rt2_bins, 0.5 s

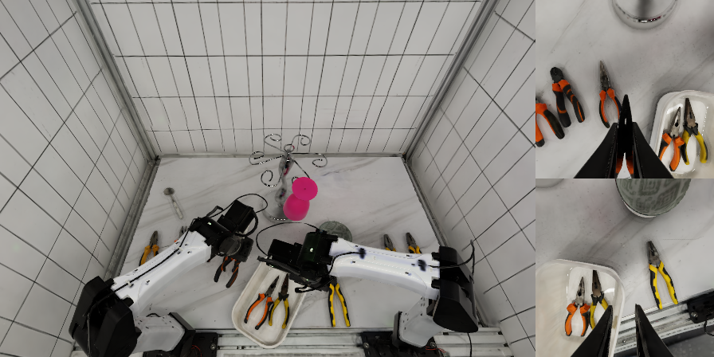R 150 -59 129, 25 -13 -96, -35 -94 3, 26. L 240 146 124, 34 -13 -93, -39 -92 -2, 17. Camera -132 57 884, 65 0 -76, -1 -100 -1

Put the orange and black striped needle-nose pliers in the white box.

0 138 86 130 129 127 148 186 106 99 127 132 126 122 255
